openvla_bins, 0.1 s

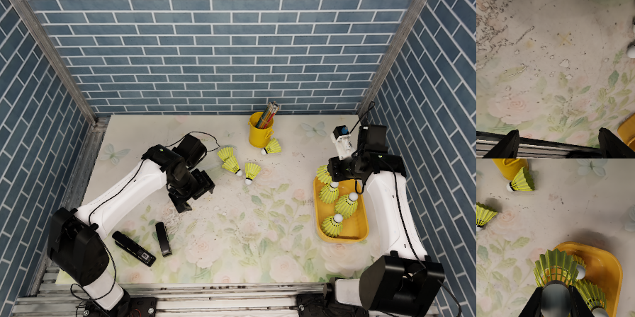R 290 28 850, -14 4 99, 98 -17 14, 25. L -117 121 855, 25 50 83, 79 -60 13, 75. Camera 926, 1 -57 -82

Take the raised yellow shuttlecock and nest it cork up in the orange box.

132 125 129 123 132 131 49 124 129 129 132 125 130 205
